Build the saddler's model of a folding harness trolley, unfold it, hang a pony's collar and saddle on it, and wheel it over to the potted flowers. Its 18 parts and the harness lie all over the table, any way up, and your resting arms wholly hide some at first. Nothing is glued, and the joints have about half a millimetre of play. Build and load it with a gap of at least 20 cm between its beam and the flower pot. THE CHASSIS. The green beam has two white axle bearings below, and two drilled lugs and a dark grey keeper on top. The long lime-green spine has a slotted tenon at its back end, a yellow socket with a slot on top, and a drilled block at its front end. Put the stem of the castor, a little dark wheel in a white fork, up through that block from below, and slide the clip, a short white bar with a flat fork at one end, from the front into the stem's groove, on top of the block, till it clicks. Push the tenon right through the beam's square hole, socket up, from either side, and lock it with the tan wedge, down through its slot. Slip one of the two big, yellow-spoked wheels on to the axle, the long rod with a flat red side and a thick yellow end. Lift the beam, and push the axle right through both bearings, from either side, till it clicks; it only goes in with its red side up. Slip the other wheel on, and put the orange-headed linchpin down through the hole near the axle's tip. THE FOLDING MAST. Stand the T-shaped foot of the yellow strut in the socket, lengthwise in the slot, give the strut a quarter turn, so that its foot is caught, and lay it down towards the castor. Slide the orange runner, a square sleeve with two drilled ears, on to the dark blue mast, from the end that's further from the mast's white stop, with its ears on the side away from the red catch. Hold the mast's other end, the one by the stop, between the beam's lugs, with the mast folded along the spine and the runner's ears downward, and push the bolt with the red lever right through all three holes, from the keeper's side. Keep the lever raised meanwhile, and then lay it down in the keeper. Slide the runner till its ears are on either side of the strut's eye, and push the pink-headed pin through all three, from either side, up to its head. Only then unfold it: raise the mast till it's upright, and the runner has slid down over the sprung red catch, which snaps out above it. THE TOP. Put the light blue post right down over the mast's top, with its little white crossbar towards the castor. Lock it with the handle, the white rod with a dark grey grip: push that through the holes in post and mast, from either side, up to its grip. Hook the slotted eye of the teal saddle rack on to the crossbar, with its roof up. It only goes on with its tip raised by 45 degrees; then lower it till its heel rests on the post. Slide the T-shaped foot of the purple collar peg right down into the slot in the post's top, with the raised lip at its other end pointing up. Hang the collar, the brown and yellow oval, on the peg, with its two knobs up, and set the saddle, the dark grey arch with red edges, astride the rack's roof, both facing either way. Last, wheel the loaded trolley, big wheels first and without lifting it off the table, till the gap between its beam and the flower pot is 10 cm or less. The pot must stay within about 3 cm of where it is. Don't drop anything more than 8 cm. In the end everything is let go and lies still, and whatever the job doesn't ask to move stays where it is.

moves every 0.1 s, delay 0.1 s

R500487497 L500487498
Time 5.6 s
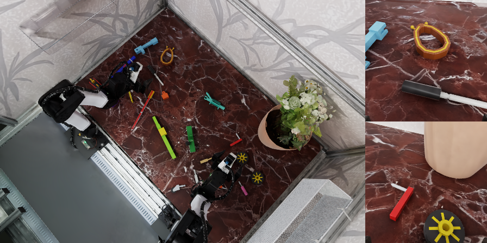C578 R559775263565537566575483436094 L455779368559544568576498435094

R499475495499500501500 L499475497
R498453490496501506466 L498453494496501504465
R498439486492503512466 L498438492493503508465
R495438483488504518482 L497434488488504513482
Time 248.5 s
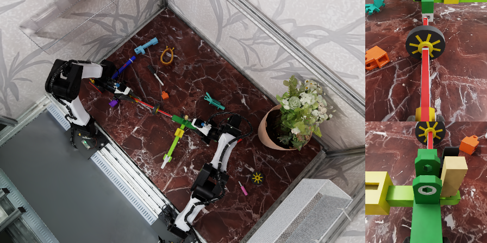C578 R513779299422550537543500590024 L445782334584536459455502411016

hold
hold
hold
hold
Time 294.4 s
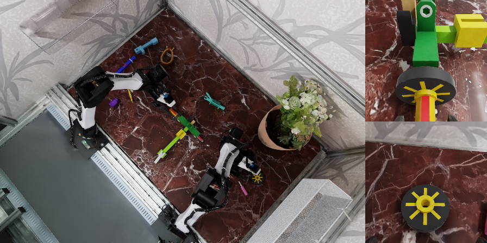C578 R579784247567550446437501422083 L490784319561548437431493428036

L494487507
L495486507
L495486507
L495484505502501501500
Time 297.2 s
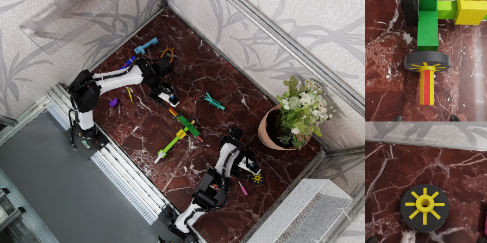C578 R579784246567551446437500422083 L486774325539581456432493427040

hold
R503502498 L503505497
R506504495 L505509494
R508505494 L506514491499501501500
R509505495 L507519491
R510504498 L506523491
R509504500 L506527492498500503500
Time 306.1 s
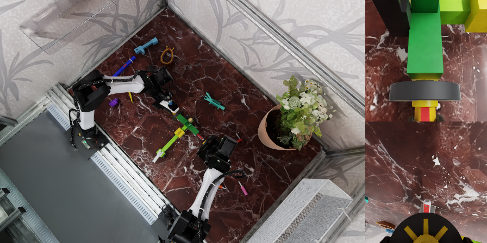C578 R527772279481585550434527430059 L490786319553568449430500428016

R500502499
R500502499
R500502499
R500502499
R500502499
R500502499
R500502499
R501506500
R502510502
R503515502
R504519504
R504522504
R505522504
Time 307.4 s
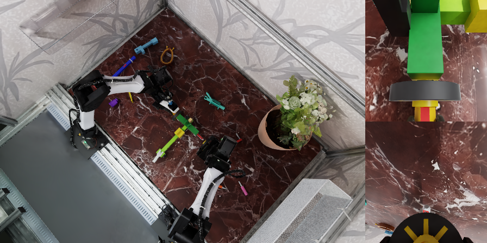C578 R527775280481585550434527430059 L490786319553568449430500428016

R505521504
R506519504
R506515504
R506514503
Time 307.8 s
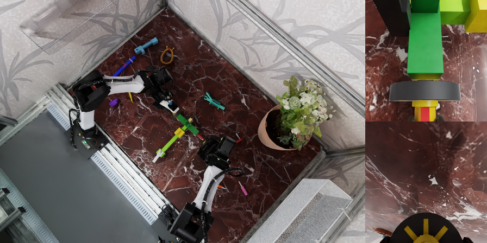C578 R528780280481585549435526429059 L490786319553568449430500428016

R505513503
R504515502
R504513501
R501512503
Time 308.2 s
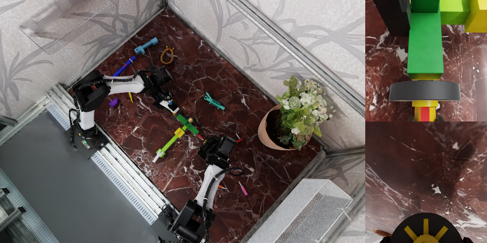C578 R528782281481585550435527429059 L490786319553568449430500428016

R499510504
R498510505
R499509503
R498509502
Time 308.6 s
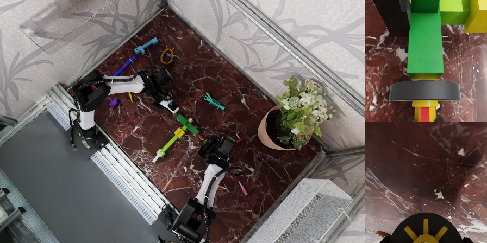C578 R529783282482584550435528430059 L490786319553568449430500428016

R498508501
R498508501
R498508500
R498508500
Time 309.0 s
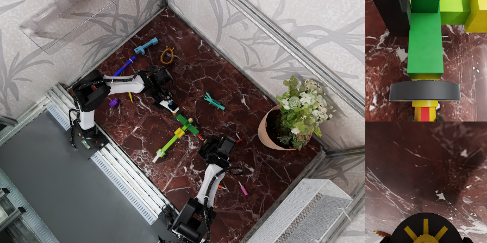C578 R529783282482584551435528430059 L490786319553568449430500428016

R498507500
R498504500
hold
hold
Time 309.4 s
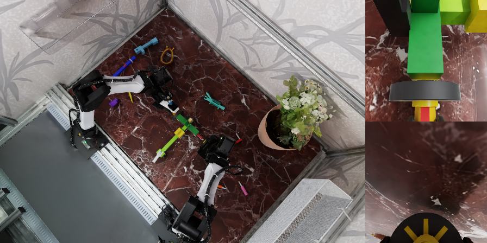C578 R528785282481585549434526430059 L490786319553568449430500428016

hold
hold
R501500500501500501490
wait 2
R501500500502500502490
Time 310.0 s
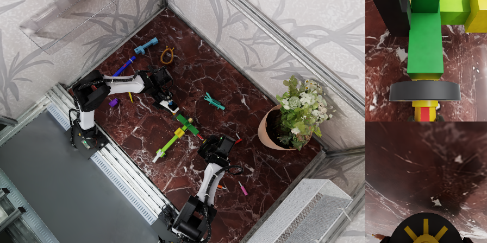C578 R528785282482585550434527430059 L490786319553568449430500428016

R501500500502499503490
R499500500502499503490
R500499500502499503490
R501498501502499502490
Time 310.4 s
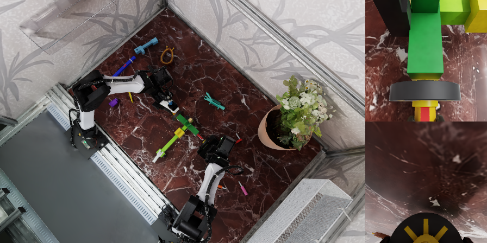C578 R528786282479584550434526430059 L490786319553568449430500428016

R500499500502499502490
hold
R500500500502499501490
R500501500502499501490
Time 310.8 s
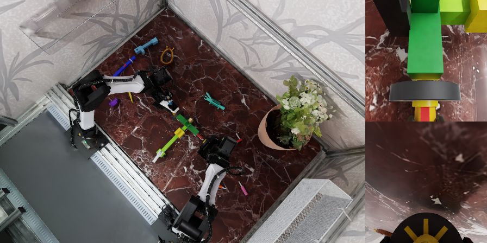C578 R528785283477582552433526430059 L490786319553568449430500428016

hold
R500500500502499502490
hold
hold
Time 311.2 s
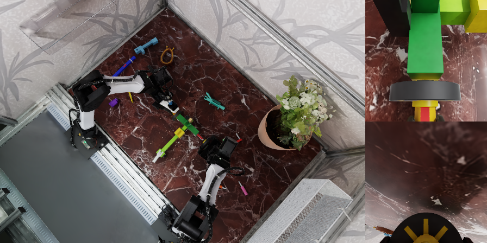C578 R528785283476581553434526430059 L490786319553568449430500428016

R499500500502499502490
hold
hold
R500500501502500502490
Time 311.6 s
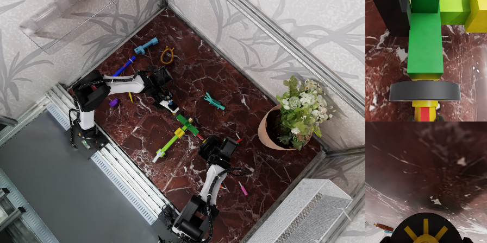C578 R528785283474580554434526430059 L490786319553568449430500428016

hold
R500500500502499502490
hold
R499500501502499502490
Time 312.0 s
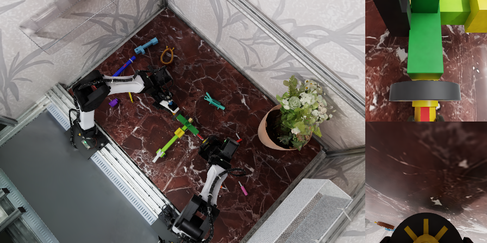C578 R528785283473579556434526430059 L490786319553568449430500428016

hold
R499500501501499502490
R500500500501499502490
hold
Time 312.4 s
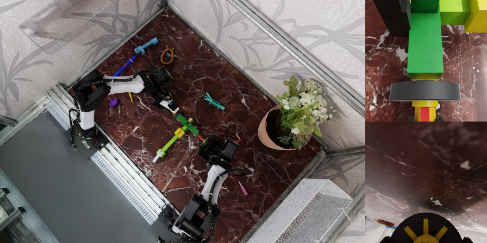C578 R528785283471577556434526430059 L490786319553568449430500428016

R500498501502500502490
R499498501
R499499501502499502490
hold
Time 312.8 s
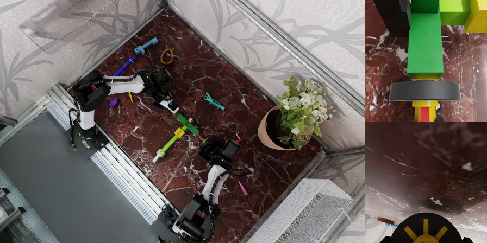C578 R528785283469576557434526430059 L490786319553568449430500428016

R500500500502500502490
hold
R500501500502499502490
hold
